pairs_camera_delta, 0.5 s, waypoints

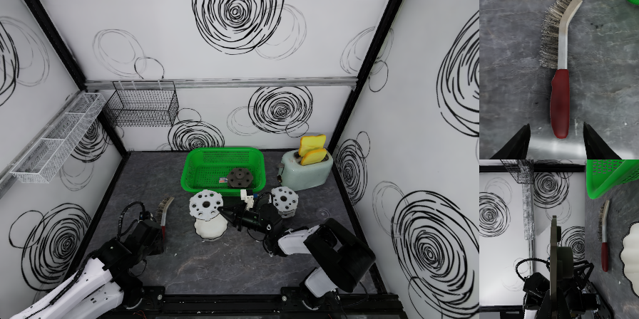R -67 182 775, -94 -25 24, 0 68 73, 6. L -326 307 819, -7 14 99, 99 -11 8, 56. Camera 882, -1 -67 -74

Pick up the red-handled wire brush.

R: position x=+5 y=+3 z=+3 rotation rx=-0.3 ry=+0.7 rz=+0.7 grip=-6 | L: position x=+0 y=+0 z=+0 grip=-1
